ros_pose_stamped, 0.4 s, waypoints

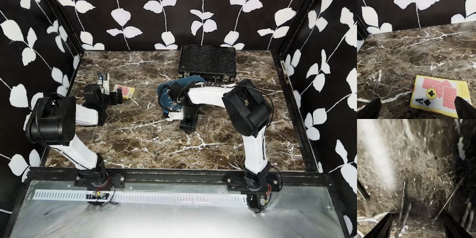R 246 -55 14, -2 -1 -100, 98 -17 -2, 63. L 403 324 80, 92 4 -40, -1 -99 -12, 95. Camera -193 -35 842, 50 3 -87, 3 -100 -2
right_pose: {position: {x: 0.2455, y: -0.0549, z: 0.0136}, orientation: {x: -0.766, y: -0.643, z: 0.010, w: 0.002}}
right_gripper: {position: 0.0627}
left_pose: {position: {x: 0.4028, y: 0.3236, z: 0.0804}, orientation: {x: -0.836, y: 0.040, z: -0.545, w: 0.048}}
left_gripper: {position: 0.0946}

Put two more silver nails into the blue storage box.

right_pose: {position: {x: 0.2458, y: -0.0553, z: 0.0130}, orientation: {x: -0.766, y: -0.643, z: 0.010, w: -0.001}}
right_gripper: {position: 0.0230}
left_pose: {position: {x: 0.4030, y: 0.3236, z: 0.0807}, orientation: {x: -0.836, y: 0.040, z: -0.546, w: 0.048}}
